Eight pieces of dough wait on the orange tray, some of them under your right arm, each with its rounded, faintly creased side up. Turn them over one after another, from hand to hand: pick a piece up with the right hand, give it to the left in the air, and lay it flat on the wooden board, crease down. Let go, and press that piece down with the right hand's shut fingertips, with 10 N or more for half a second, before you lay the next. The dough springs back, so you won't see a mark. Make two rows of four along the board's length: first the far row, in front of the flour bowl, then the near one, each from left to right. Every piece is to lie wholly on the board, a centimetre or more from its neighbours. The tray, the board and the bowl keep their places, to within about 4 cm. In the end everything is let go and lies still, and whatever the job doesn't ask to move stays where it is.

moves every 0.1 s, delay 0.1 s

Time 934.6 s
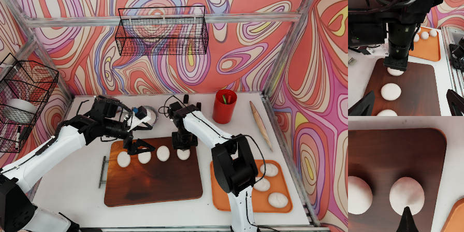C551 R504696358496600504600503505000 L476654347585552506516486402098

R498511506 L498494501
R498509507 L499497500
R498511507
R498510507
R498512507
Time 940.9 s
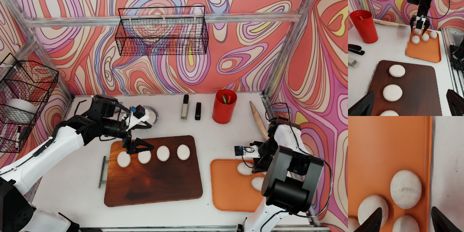C551 R575699342476597501507501600071 L475652347586550508516488402098

R498500498
R499500498
R499500498
hold
hold
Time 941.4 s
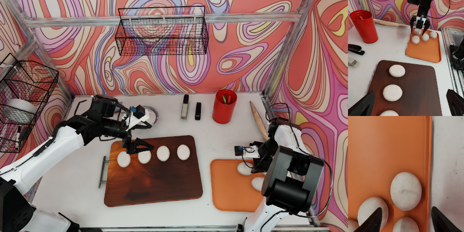C551 R575699342475597501507500600071 L475652347586550508516488402098

hold
hold
hold
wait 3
R496512498
R491523495
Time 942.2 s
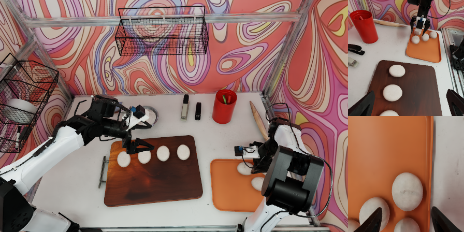C551 R575699341474597500507501600071 L475652347586550508516488402098

R490531497501501500500
R492531505503502498500
R494525508503502498500
R495521503
R498512502
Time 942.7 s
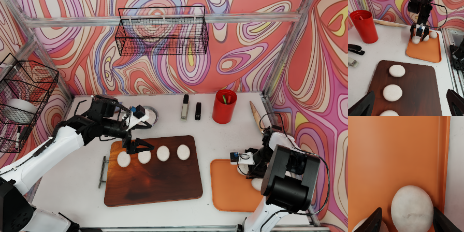C551 R571709339473596501508501600072 L475652347586550508516488402098

R500505503
R500503503
R500502503
R500502503501500498490
R500502503501500498490
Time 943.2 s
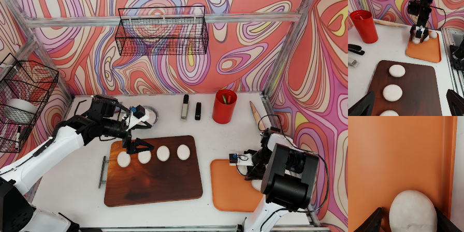C551 R571711339473596501509502600070 L475652347586550508516488402098

R500502502500500499460
R500501499499500499460
R499492498498501500460
R497482498498502501460
R489470498494507505460
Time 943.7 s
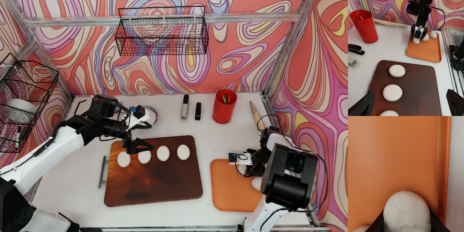C551 R571711340474596502510501600053 L475652347586550508516488402098

R482459501492511509490
R474453505491516512490
R466453504490519516490
R471465499492515514490
R468467498491515516490
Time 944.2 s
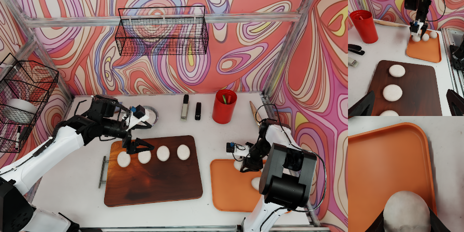C551 R564701341465594496522513597053 L475652347586550508516488402098

R466466500490517517490
R461462504489518519490
R458461506488519521490
R456463504487520522490
R456464503486520523490
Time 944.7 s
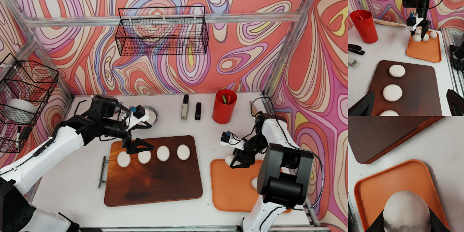C551 R551691341448585491537532587053 L475652347586550508516488402098

R455463504486519523490 L500499500500500497500
R456462506486519524490 L501498499500500493500
R456462508486519524490 L501497498500500488500
R456462508486519524490 L503490497501500483500
R456461509486518524490 L504483496503501479500
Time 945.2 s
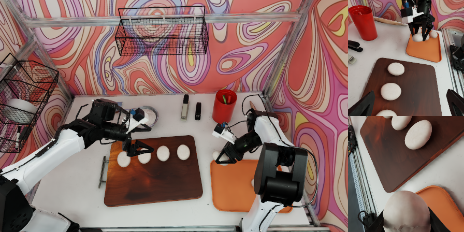C551 R536683341429569489544556570053 L474657346588547508517484403098

R456461509486518524490 L506478497505501477500
R456460509486518525490 L506476498505501476500
R457460508486518525490 L506475498506501476500
R458459509487517525490 L505472499506502476500
R459456511489517524490 L504470498507502476500
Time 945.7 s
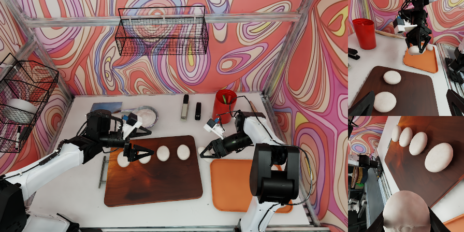C551 R521677341415551490541578548053 L475658345595529510516480403098

R459453513490517525490 L504467499507502475500
R460452513490516525490 L503469498507501476500
R461451515490515526490 L503471499507501476500
R462449517491514526490 L502474499506501477500
R463447518491513526490 L501475498506501479500
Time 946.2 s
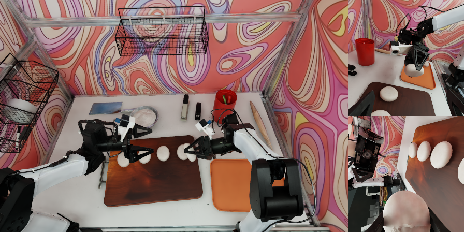C551 R505670341405532499531593520053 L476654345599504512512478403098

R462442520492512526490 L500474496506501480500
R460437518492512527490 L500474495506501484500
R458433514492511527490 L500478496506501487500
R466435510497509524490 L500483497505500491500
R473435509500509521490 L500489498503500493500
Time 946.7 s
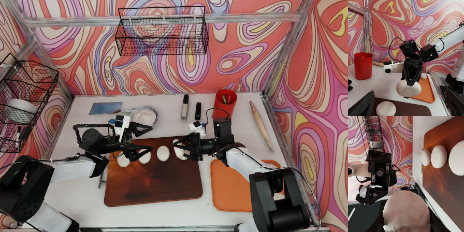C551 R494667344402518506518598495053 L476650345599486511508480402098

R477435508502509520490 L500493499502499496500
R483438508504509518490 L501495499501499497500
R488445509505508516490 L501498500
R492453508506508514490
R494459506507507511490
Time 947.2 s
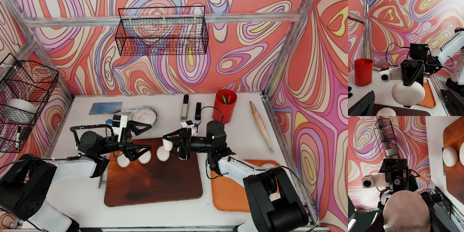C551 R485657345401504513501598480053 L476647345598482511508483402098

R495464505507506510490 L501502500
R496466505507506509490
R496467504507506509490
R496468504507506509490
R498469503508505508490
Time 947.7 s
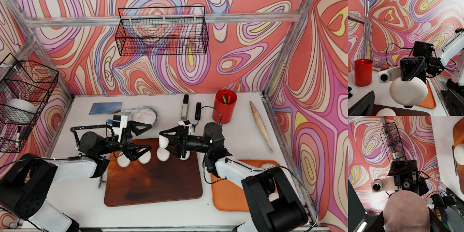C551 R482653346402499517494596473053 L476647345598481511508482402098

R501470503510504507490
R503472503511503506490
R503473502512503505490
R503473502513503505490
R503474502513503505490
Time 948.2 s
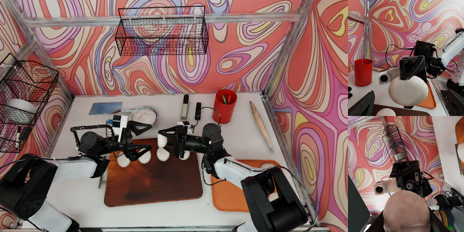C551 R481652346402498519492595469053 L476647345598481511508482402098

R502475501513502505490
R502478500511501504490
R502481499509501503490
R501486500506500502490
R501489500504500501490
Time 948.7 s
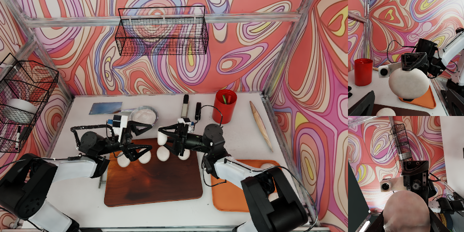C551 R482648346402493521488597477053 L476647345598482511508482402098

R501493501
R500496500
hold
hold
hold
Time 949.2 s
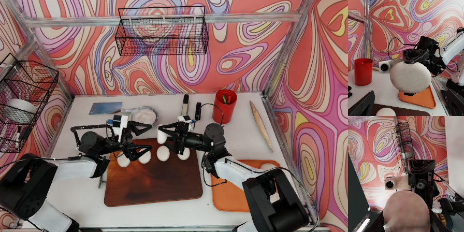C551 R482645346403491521487597480053 L476647345598482511508482402098

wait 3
L510497501
L519495501
L528492503
L531489508
L525489510502497499500
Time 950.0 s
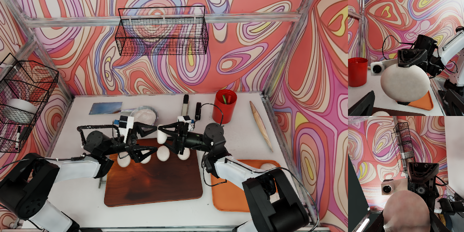C551 R481645346402491520487597480053 L484647343598482508504480402098

L518492511501497499500
L508494510501497499500
L504494509502497499500
L501493506503497499460
L501492505503498499460
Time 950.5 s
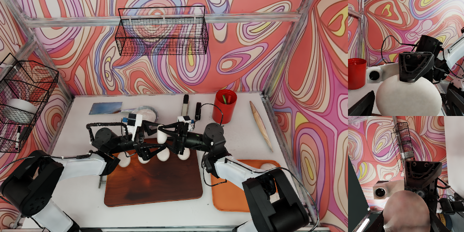C551 R481645346402491520487597480053 L488647345598483510506479402089

L501491504503498498460
L500491503503499498460
L500491503503499498460
L499492503503499499460
R508502499501501498532 L497494502503498501490
